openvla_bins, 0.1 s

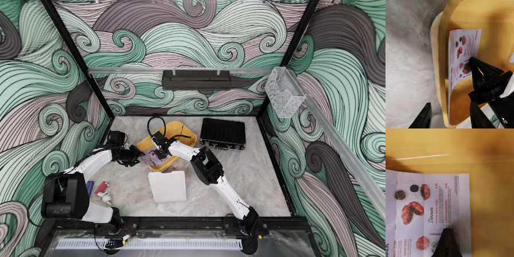R -200 154 1008, -35 27 90, 74 -52 44, 0. L -292 164 886, 40 29 87, 62 -79 -2, 45. Camera 888, 0 -64 -76

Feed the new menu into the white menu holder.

128 128 128 128 128 128 0 128 128 128 128 128 128 129
